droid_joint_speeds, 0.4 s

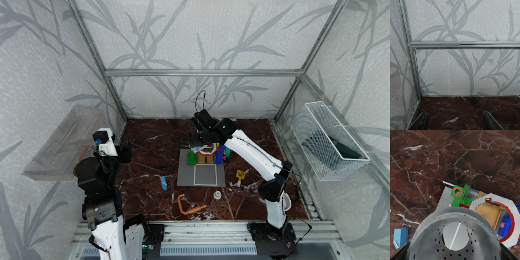R joints 48 116 129 -69 10 26, 350 40 270, 48 28 -83, 33 -93 -12, 80. L joints 21 36 59 -22 21 -1, 246 331 427, 100 0 0, 0 -100 0, 50. Camera -111 61 894, 64 -1 -77, -1 -100 0

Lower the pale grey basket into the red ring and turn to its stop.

[-0.13, 0.06, 0.05, -0.08, 0.11, -0.06, 0.58, 0.00, 0.00, 0.00, 0.00, 0.00, 0.00, 0.46]
